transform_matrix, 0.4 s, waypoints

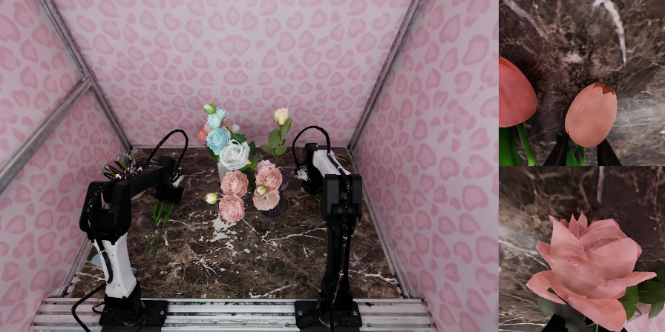R 433 -341 36, -7 -23 -97, 58 -80 15, 27. L 416 262 14, 18 -1 -98, -21 -98 -3, 28. Camera -125 -67 885, 65 1 -76, 0 -100 -1
right matrix: 0.814 0.576 -0.071 0.433 0.549 -0.804 -0.229 -0.341 -0.189 0.148 -0.971 0.036; gripper: 0.027
left matrix: 0.961 -0.208 0.180 0.416 -0.210 -0.978 -0.010 0.262 0.178 -0.028 -0.984 0.014; gripper: 0.028

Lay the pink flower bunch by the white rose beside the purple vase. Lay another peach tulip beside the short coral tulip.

right matrix: 0.709 0.683 0.175 0.418 0.673 -0.729 0.121 -0.280 0.210 0.032 -0.977 0.143; gripper: 0.028
left matrix: 0.889 -0.243 0.387 0.427 -0.221 -0.970 -0.100 0.225 0.400 0.004 -0.916 0.106
